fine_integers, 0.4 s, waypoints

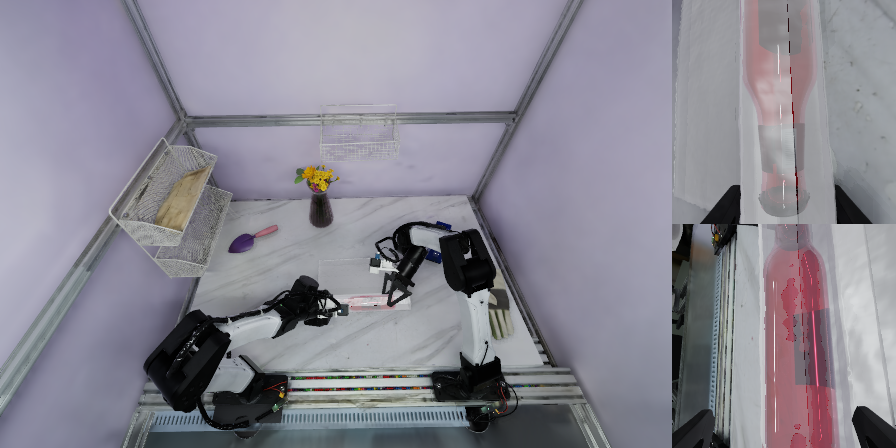R 244 -104 53, -62 55 -56, 67 0 -74, 91. L 229 86 39, 41 -54 -74, -86 2 -50, 55. Camera -146 61 888, 65 0 -76, -2 -100 -1
24363,-10445,5282,-17268,-13156,2167,9127,22875,8606,3893,18586,-22238,11312,5477

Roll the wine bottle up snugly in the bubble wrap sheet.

26422,-10654,8196,-18249,-15533,-166,9246,21311,8983,3564,18812,-20474,7093,4383
